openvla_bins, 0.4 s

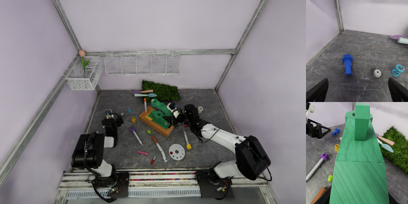R 93 81 832, -74 -18 65, 58 -66 48, 60. L -298 110 924, -27 -51 82, 96 -24 16, 91. Camera 888, 0 -63 -78

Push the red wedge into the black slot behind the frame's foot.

128 128 128 128 128 128 168 128 128 128 128 128 128 255
